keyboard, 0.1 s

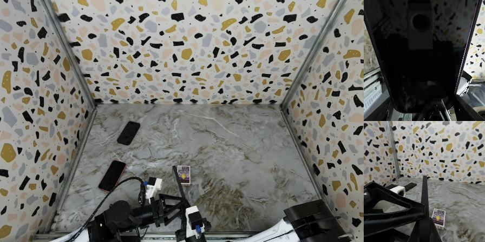R 19 655 216, -29 -2 96, 96 3 29, 8. L 4 669 218, 96 0 27, 0 -100 -1, 74. Camera 889, 1 76 65, 100 -1 0

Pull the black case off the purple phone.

R> x8 L> x10
